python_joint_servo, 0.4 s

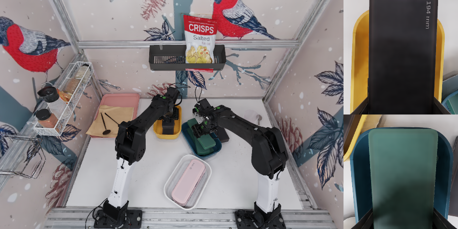R joints 30 115 94 -52 3 5, 397 -82 102, 27 12 -96, 42 -91 0, 69. L joints -26 132 119 -55 -9 -22, 499 97 108, 41 -2 -91, -3 -100 1, 69. Camera -120 63 881, 64 2 -77, 1 -100 -1
right.servo_j([0.528, 2.007, 1.646, -0.903, 0.045, 0.080])
right.gripper.move(0.069)
left.servo_j([-0.451, 2.299, 2.083, -0.953, -0.165, -0.385])
left.gripper.move(0.069)

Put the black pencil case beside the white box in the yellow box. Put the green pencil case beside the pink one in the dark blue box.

right.servo_j([0.536, 2.012, 1.513, -0.779, 0.055, 0.081])
right.gripper.move(0.065)
left.servo_j([-0.442, 2.300, 1.896, -0.771, -0.156, -0.364])
left.gripper.move(0.062)
